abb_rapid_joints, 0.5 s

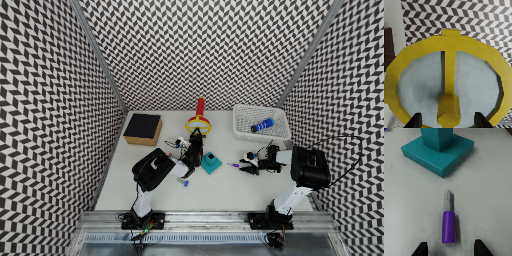R joints -13 104 42 -27 -61 -91, 280 -220 24, 21 84 -50, 97 -23 1, 47. L joints -45 112 46 67 -39 -95, 413 38 165, 99 -11 1, 1 12 99, 54. Camera -118 68 881, 62 0 -79, 0 -100 0
T_ROB_R: MoveAbsJ [-13.4,103.7,41.7,-27.1,-60.6,-90.6], vmax, fine, tool0;
T_ROB_R: g_MoveTo 46.7;
T_ROB_L: MoveAbsJ [-45.4,111.6,46.2,67.5,-39.0,-94.9], vmax, fine, tool0;
T_ROB_L: g_MoveTo 53.6;

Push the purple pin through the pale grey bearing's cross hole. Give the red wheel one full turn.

T_ROB_R: MoveAbsJ [-8.7,103.8,37.8,-13.4,-60.2,-79.7], vmax, fine, tool0;
T_ROB_R: g_MoveTo 46.4;
T_ROB_L: MoveAbsJ [-43.8,113.1,48.6,67.1,-36.9,-93.6], vmax, fine, tool0;
T_ROB_L: g_MoveTo 54.3;
